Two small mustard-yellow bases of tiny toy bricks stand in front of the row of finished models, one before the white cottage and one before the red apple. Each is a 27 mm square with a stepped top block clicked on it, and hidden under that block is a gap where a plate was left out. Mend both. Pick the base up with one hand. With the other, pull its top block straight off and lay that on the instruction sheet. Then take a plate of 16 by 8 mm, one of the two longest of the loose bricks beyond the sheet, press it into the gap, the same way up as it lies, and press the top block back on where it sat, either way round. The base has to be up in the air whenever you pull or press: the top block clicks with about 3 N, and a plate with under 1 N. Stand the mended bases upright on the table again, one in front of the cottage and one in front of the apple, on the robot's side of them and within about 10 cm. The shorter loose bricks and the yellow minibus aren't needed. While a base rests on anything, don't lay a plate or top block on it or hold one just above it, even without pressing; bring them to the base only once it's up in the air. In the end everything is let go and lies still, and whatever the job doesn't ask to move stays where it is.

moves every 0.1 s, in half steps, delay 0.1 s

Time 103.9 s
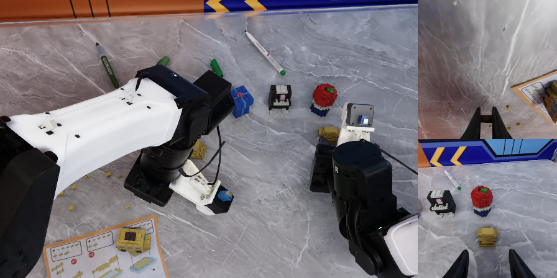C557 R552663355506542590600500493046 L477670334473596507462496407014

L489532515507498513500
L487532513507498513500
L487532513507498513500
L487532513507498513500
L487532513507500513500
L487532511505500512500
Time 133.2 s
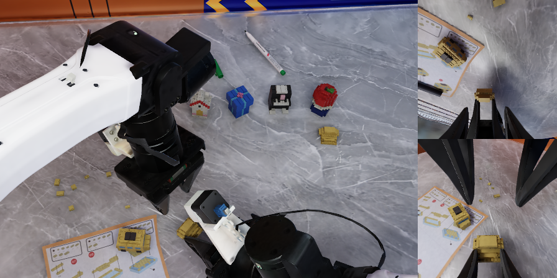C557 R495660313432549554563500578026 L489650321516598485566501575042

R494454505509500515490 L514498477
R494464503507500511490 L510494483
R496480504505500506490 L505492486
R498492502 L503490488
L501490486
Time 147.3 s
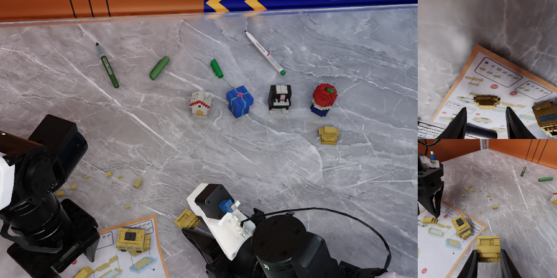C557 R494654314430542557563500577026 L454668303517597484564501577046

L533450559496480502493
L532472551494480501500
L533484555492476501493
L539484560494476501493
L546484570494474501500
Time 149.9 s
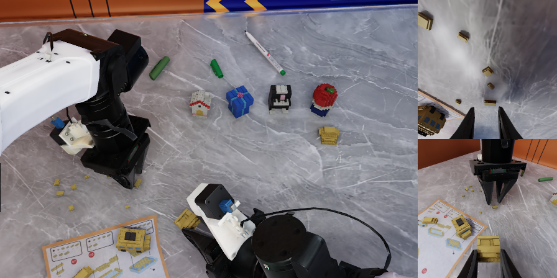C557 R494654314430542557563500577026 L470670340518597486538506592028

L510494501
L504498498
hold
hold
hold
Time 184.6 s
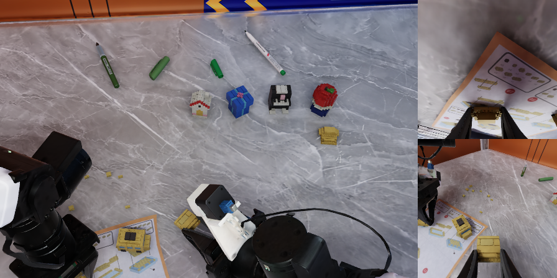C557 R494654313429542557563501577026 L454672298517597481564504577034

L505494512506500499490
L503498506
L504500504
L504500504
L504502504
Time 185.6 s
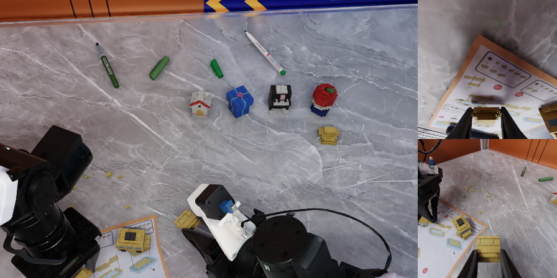C557 R494654313429542557563501577026 L455671300518597485564500577034

L498492498
L498486498
L500466500
L502448500
L512438505
L520436506496500500490
L533440513492500499490
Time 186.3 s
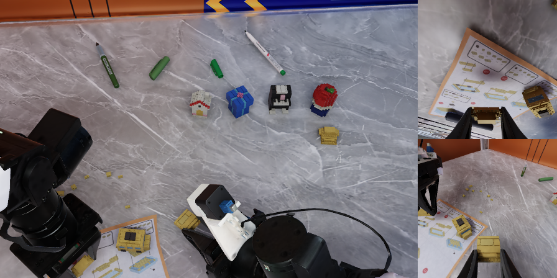C557 R494654313429542557563501577026 L457663303519597487564497577034

L543444518490500501490
L550454524488500501490
L554464525486498501490
L533482509486496501490
L539486513486496501490
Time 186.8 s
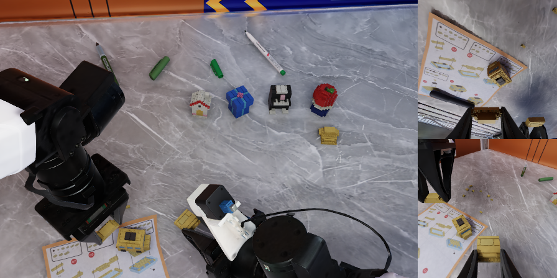C557 R494654313429542557563501577026 L467652311520597489566495575034

L547488518486496501490
L541492518488498501490
L546498522488498499490
L546500522488498501490
L542500520488498499490
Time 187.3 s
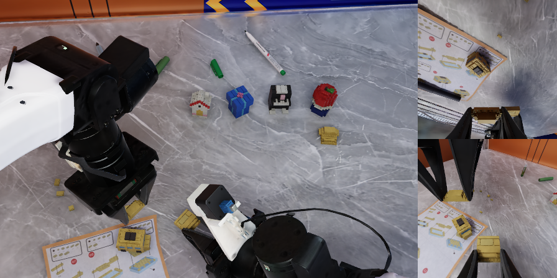C557 R494654313429542557563501577026 L476648317519597487565497576034

L545502512490498499490
L540504499488498499490
L540504499490498499490
L537508491490498499490
L529510484490498501490
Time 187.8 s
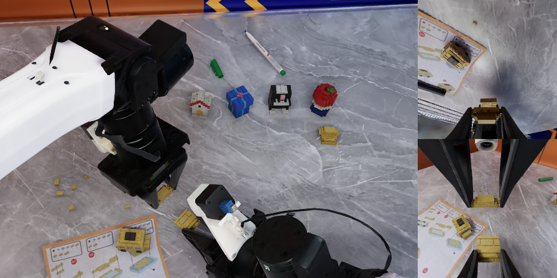C557 R494654313429542557563501577026 L485647322521597486565497576034

L524510482490498501490
L521510484490498501490
L517510485492496501490
L517512485492496501490
L517512483492498499490
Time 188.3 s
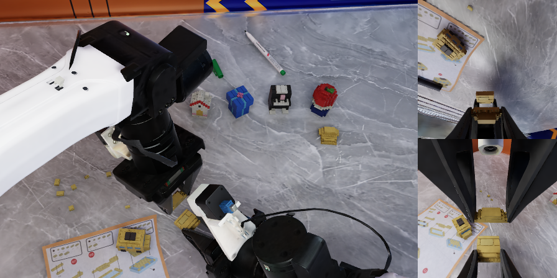C557 R494654313429542557563501577026 L489647319520597485565498576034

L515512485492498499490
L511512489494498499490
L507512493494498499490
L505512494494498499490
L503512494494500499490
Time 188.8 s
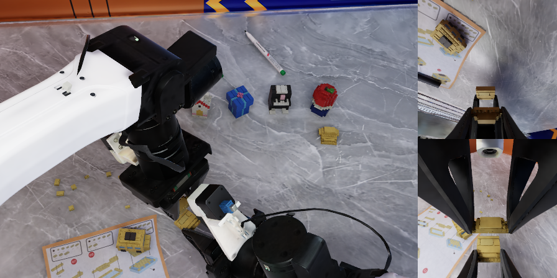C557 R494654313429542557563501577026 L491647317520597484565499576034

L503512494494500499490
L503512494494500499490
L500512496494500501490
L500512496
L498510496
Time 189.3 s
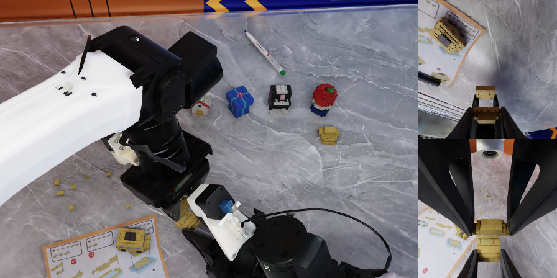C557 R494654313429542557563501577026 L492648317520596483564500576034

L500504498
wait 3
L500502498500498498490
L500504496
L501508494500496496490
L501510494
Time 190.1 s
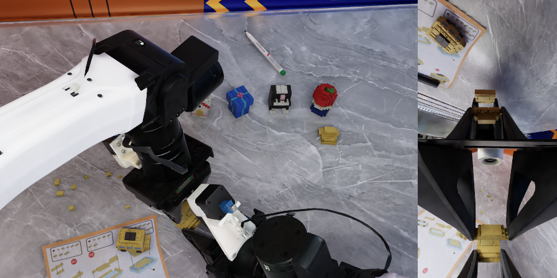C557 R494654313429542557563501577026 L492650317520596482564501577034

L502508496
L504500500505498494490
L500498502504498496490
L498494502
L498490502
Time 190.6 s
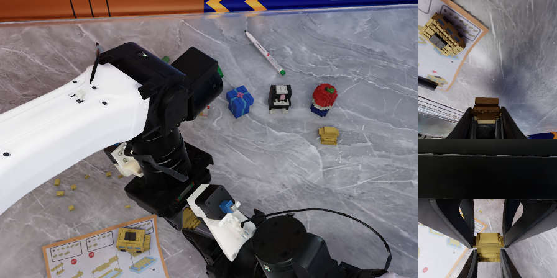C557 R494655313430542557563501577026 L492653316521596481563502577034

L498490500
L496490500
L496490500
L498490502
L498492502
L498496502
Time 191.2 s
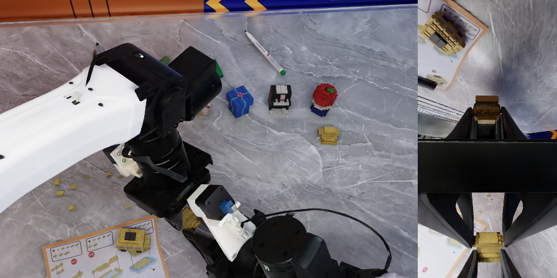C557 R494655313430542557563501577026 L492652316522596482563500578034

hold
hold
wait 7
L500504500
L500508500
L502514500
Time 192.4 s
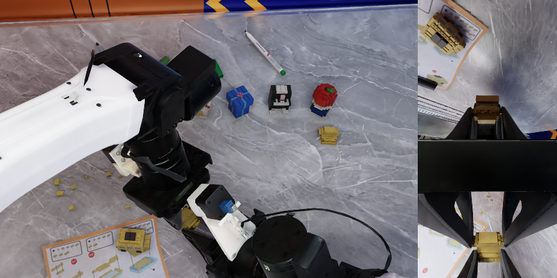C557 R494654313429542557563501577026 L492652316522596482563500578034

L504518498
L504522498
L504528496498500498490
R500496500 L506530497
R498492502 L506532497
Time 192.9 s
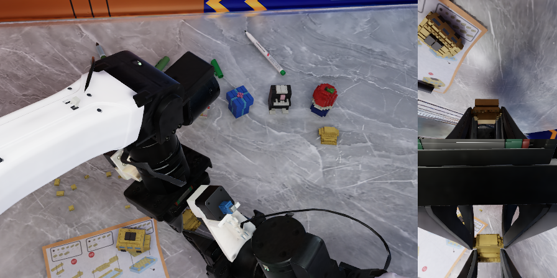C557 R494656313430544557563501577026 L493654316524595483563498578034

R496488502 L506532497
R496486504 L505532494496500502490
R496486504 L502526496
R496484504504500504490 L502522498
R495482506503500506490 L498508500
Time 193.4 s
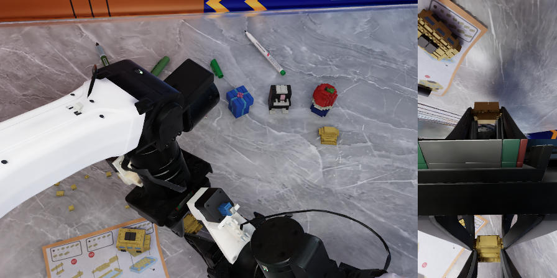C557 R495657313430545556563501578026 L493656315525595482563498578034

R495482506503500506490 L496496502497500506490
R494482503503500506490 L494490503497500506490
R494482501504500504490 L493484507
R496488502 L495490506
R498492502 L500494502
R500496502
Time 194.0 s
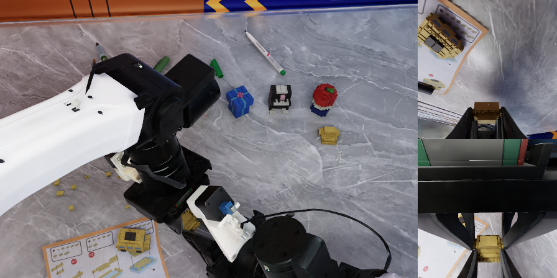C557 R494655313429543556563501578026 L492655316523596483563499578034

hold
hold
hold
hold
L502504500
R502506500 L504506500
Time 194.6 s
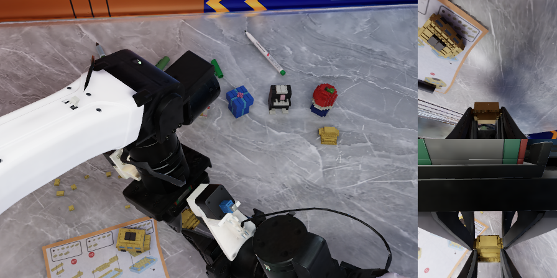C557 R494654313429542557563501578026 L492653316523596483563499578034

R502506500 L504508500
R502506500 L504508500
R502506498 L504508498
R502506498 L502506498
L502504498
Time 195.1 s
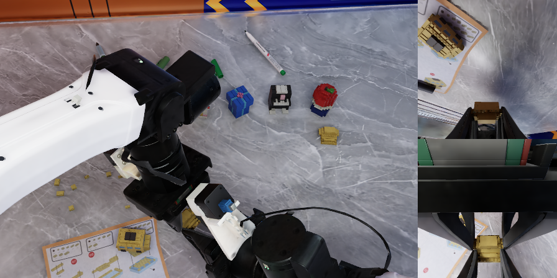C557 R494654313430543557563501578026 L492654316523596482563499577034

hold
hold
L500502500502500500514
L500502500502500500514
L500502500500500500510
R500508496
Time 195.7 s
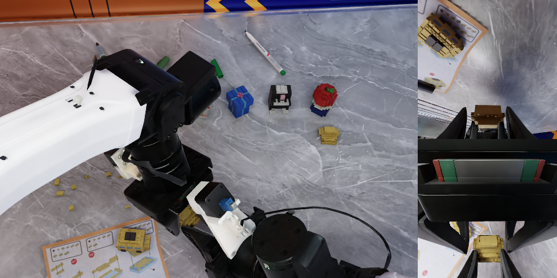C557 R494653314430541558564501577026 L492654316523596482563500577046

R503512494
R503512494
R503512494 L489494507
R503512494 L481488514
R502512496 L457478528
R502512496 L438466541
R502510498 L449466536
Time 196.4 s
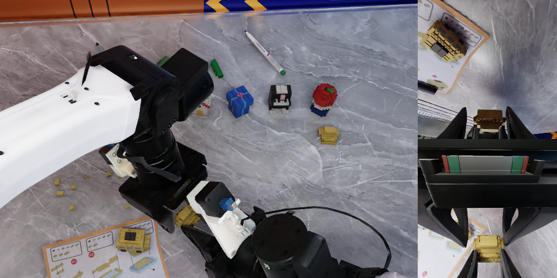C557 R494653314430541558564501577026 L489654318523596481562501578046

R503512510498494498490 L441466527504504500500
R504512524498490500490 L434468516502508500500
R503512532500490500490 L431466514502508500500
R499518554500484500490 L425462514504506500500
R494518568502476500490 L427460508506508499500
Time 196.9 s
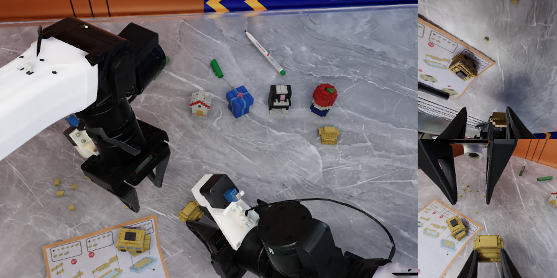C557 R495655317429543555562502578026 L477651324523595480560503580046

R493514576504472502490 L431458504508508499500
R494512574504468502490 L444460499508508499500
R490514567504464504490 L454468494508508501500
R490518569504462502490 L463476491506508503500
R493522540500470500490 L473480492504508502500
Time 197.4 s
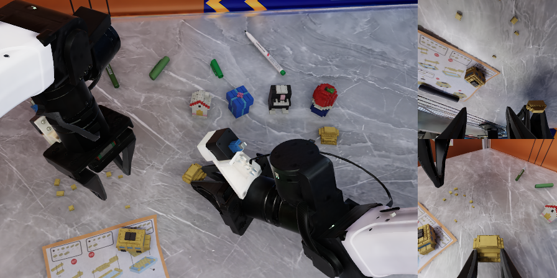C557 R496657335423542548553502585026 L467648326524595481561500579046

R495532536498470498490 L479482492504506502500
R499540540496470498490 L485482493504506502500
R499548556496470498490 L487482493504504502500
R508546541494478497490 L486482495504504502500
R506550523494478497490 L488482495506504503500
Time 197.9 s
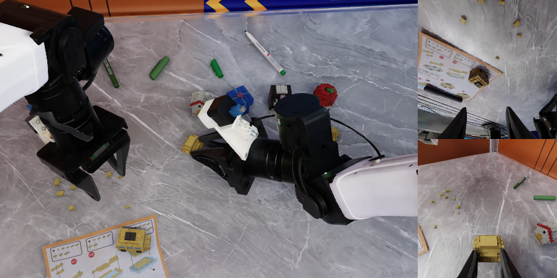C557 R496659349416540538541500591026 L465648326524595480562501578046

R501552512492480497490 L490484495
R500556518492482497490 L492486497
R506554519492486497490 L496494498
R509548513492488497490
R508540503492490497490 L500506500
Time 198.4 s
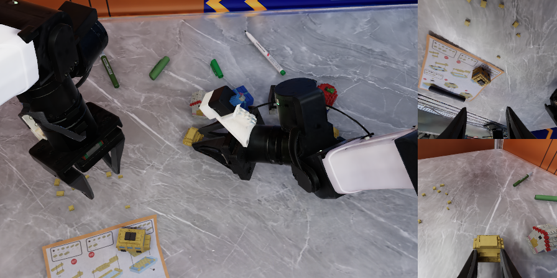C557 R496664355414540531533500594026 L464645325523596483563499577046

R506540499492492497490 L500506500
R506542497492494499490 L500506500
R506546499492494499490 L502504502
R508548501492496499490 L502502502
R506540503494496499490
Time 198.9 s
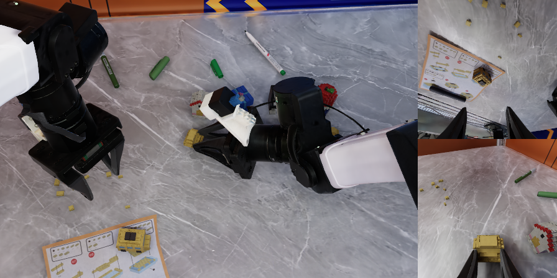C557 R496667356413541528531501595026 L464645325522596482564499577046

R506532501
R506528499
R506526499
R506526499
R506524499
